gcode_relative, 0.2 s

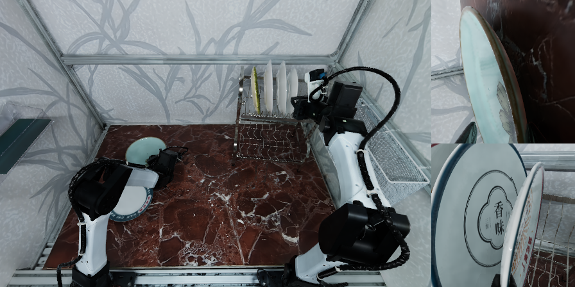R 498 -335 373, 90 30 -32, 29 -95 -9, 5. L 480 233 27, 72 52 -46, -37 -27 -89, 41. Camera -49 -59 799, 64 0 -77, 0 -100 0

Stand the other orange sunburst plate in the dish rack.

T1 G91 G1 X-0.4 Y-2.1 Z-0.7 A0.0 B0.0 C0.0 S0.0
T2 G91 G1 X0.0 Y0.0 Z0.0 A-0.1 B-0.1 C0.0 S40.4
